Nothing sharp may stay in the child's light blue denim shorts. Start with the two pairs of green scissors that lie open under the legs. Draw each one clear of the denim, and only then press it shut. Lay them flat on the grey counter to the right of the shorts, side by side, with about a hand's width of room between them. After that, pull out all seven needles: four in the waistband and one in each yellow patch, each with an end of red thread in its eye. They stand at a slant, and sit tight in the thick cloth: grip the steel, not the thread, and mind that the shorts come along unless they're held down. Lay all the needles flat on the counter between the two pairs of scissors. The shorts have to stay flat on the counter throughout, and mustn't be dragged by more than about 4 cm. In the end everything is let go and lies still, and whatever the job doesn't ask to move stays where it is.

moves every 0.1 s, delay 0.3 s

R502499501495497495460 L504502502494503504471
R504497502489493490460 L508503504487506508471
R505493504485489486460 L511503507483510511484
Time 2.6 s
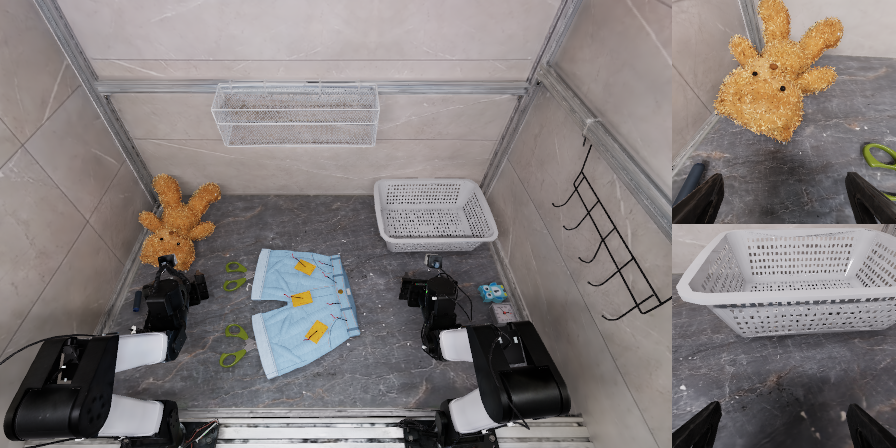C550 R563704369507543590600499493084 L396701366468540586595510530086

R505488506485487484468 L513499509481512513500
R503494502482485483477 L513502507480514513500
R503502497479483483493 L514506504478515513500
R503503495478482483500 L515507503477516513500
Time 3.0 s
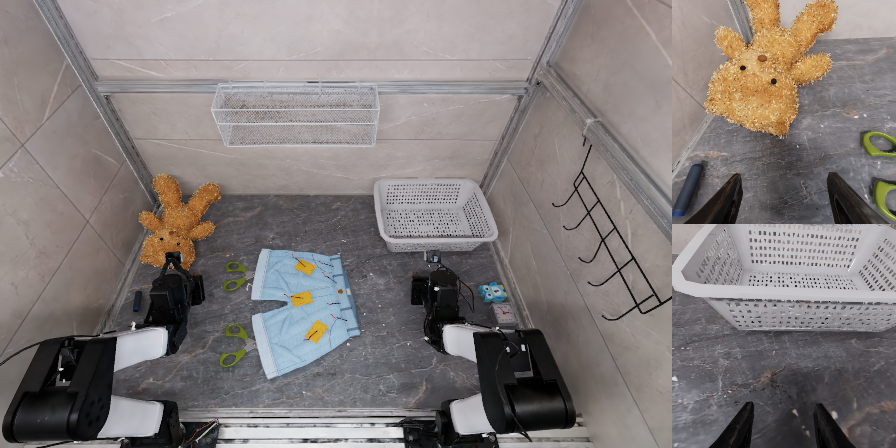C550 R565701372506551586599487501026 L398702369471549582595522521064

R504500495479481484500 L516508503477517513500
R503499496480479485500 L516509503477518512500
R503501495480479486500 L515513502477519512500
R502504494479478487500 L515513501477520511500
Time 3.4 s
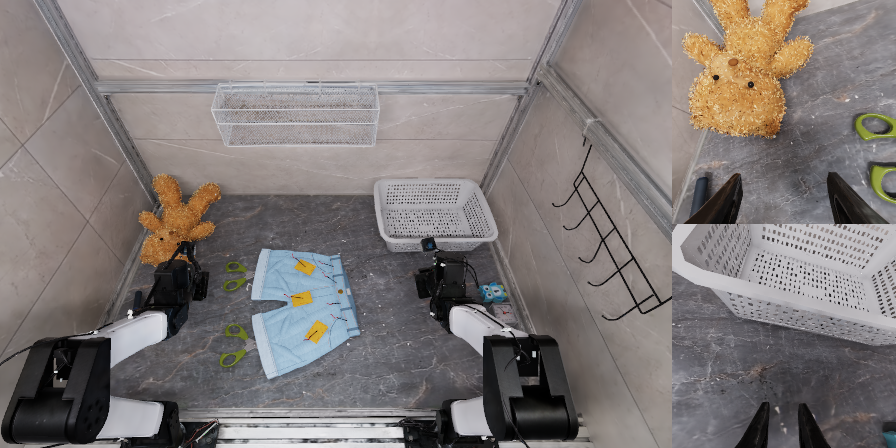C550 R567700373504564577595475516023 L402701371475559576594534505064

R501505493479477488500 L516512501478521510500
R502503493479476489500 L517510502479522509500
R502502493480476490500 L517509502479523509500
R502502492480475491500 L518509501479523508500
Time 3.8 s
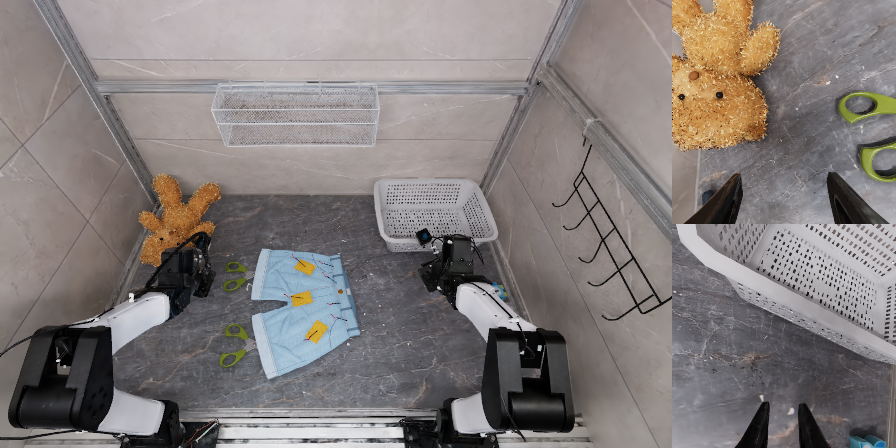C550 R569698374500577563585467541023 L406703373481573566588542478064

R501502491480475492500 L518509501480524507500
R501501490480474494500 L518509500480525506500
R501500490481474495500 L517509499481525505500
R501500489481473496500 L517509499481526504500
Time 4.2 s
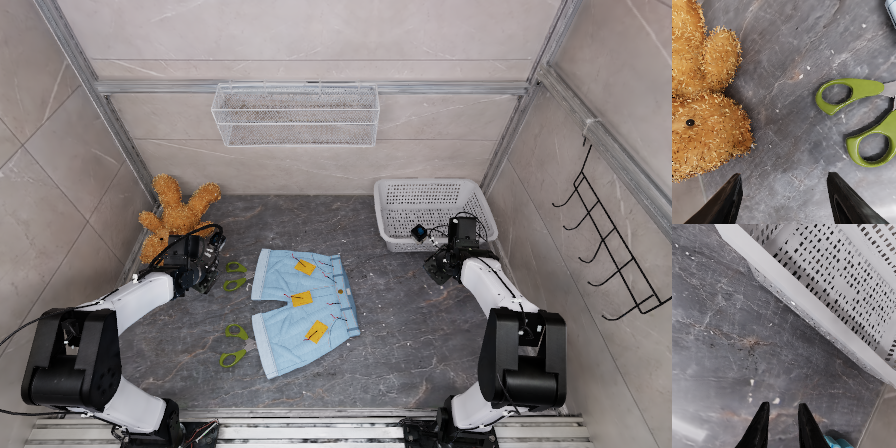C550 R571696376496587550570467563023 L410705376488583555578543454064

R501500488481473497500 L518508498482526503500
R500500487480472499500 L519508498482527502500
R500500486480472500500 L519508498482527502500
R500499485480472501500 L519508497482528501500
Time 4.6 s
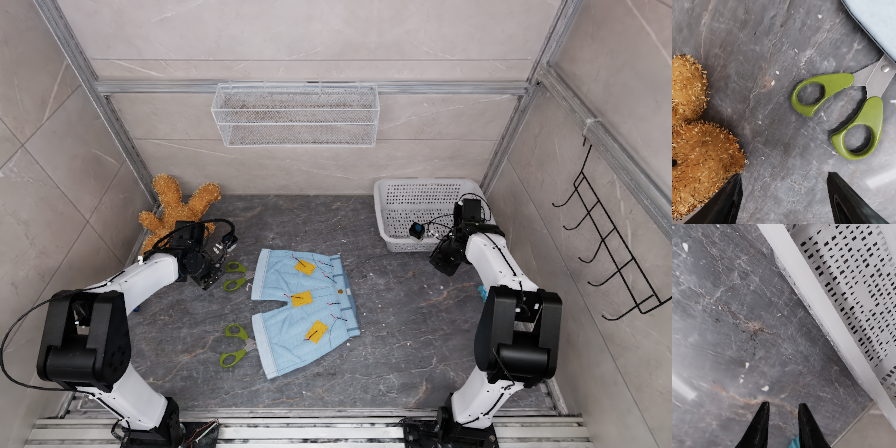C550 R572695378493593537554473580023 L413706378494589545565538434064

R500499483480472502500 L520508496483528500500
R499498482481474504500 L519508494484527499500
R498498481483476505500 L517508493485524498500
R497499480484479505500 L516507493487521497500
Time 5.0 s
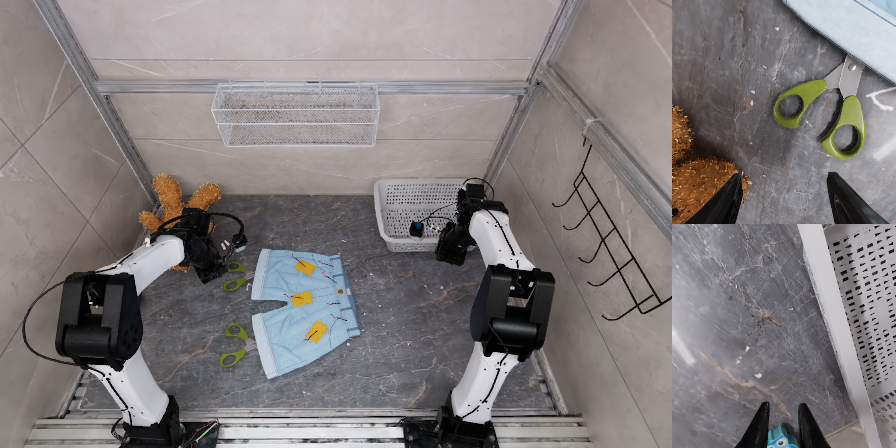C550 R574694380488597521532483593023 L417707381501594533546529416064

R495500480487485505500 L515506493488520497500
R495500481489491505500 L515505493488520496500
R495501482491495505500 L515505494488520496500
R496500486493497504500 L513505493490515496500
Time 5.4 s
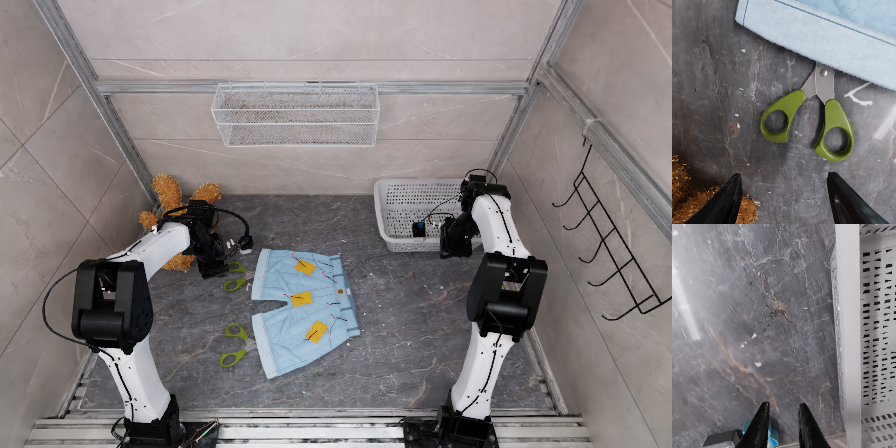C550 R575693380485598510513492599023 L421709383507597523528520406064

R496501489494498504500 L510505490492510497500
R496501490495499504500 L508503488493506497500
R497501491495499503500 L507502491494504497500
R498500493497500502500 L507502493495503498500
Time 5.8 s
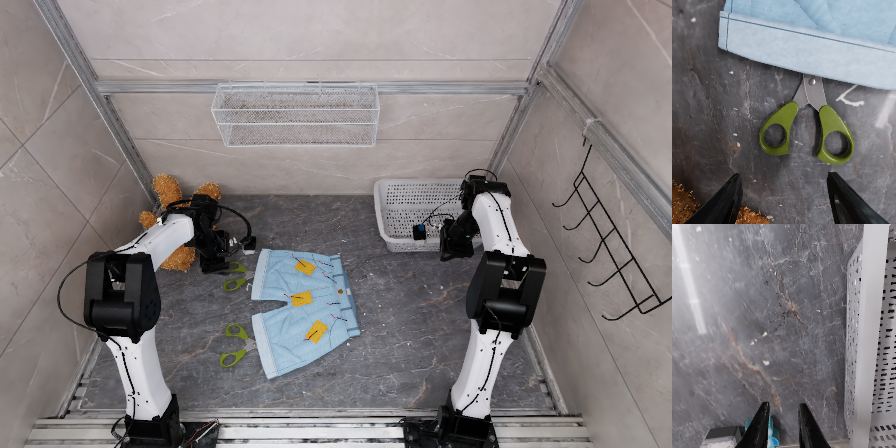C550 R575693377483598505509497600023 L423710384511598516515514402064

R498500496 L506502494496503498500
R499500498 L505503495497502498500
L503502496497501498500
L502501498
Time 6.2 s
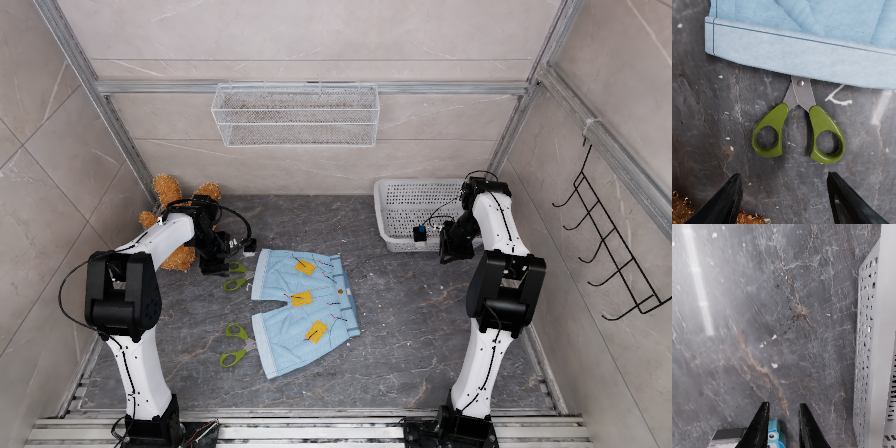C550 R574693376481598502508500600023 L424710383512598513513512402064

hold
hold
hold
hold
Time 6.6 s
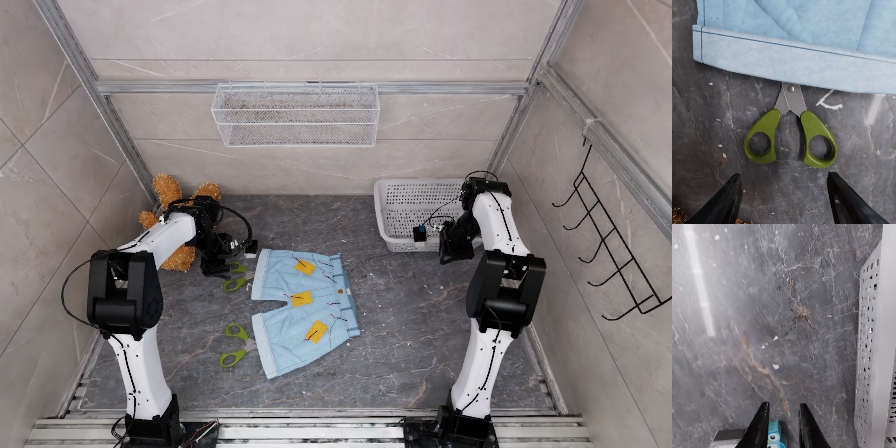C550 R574693376481598501508500600023 L425710381514598510512509401064

hold
hold
hold
R500498501
R500498502
